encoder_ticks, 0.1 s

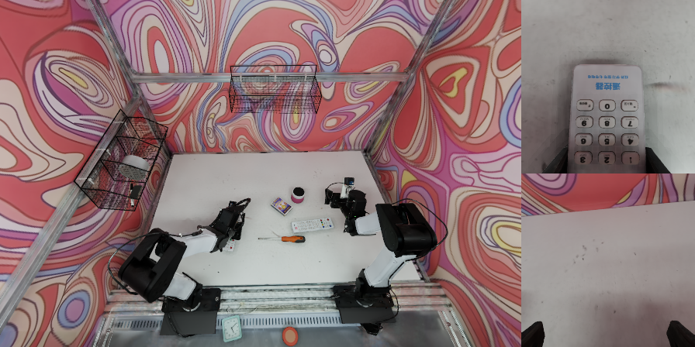R joints 1 100 26 51 -2 5, 415 -299 77, 93 3 -37, -1 -99 -10, 89. L joints -31 82 25 2 -12 -16, 280 174 19, 58 -10 -81, -18 -98 -1, 50. Camera -141 57 891, 64 -1 -77, -2 -100 -1
2056,3181,2344,2627,2028,2110,89,1690,2986,2336,2075,1909,1869,50

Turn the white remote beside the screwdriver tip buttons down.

2112,3168,2340,2656,2020,2207,89,1688,2932,2361,1999,1907,1867,9
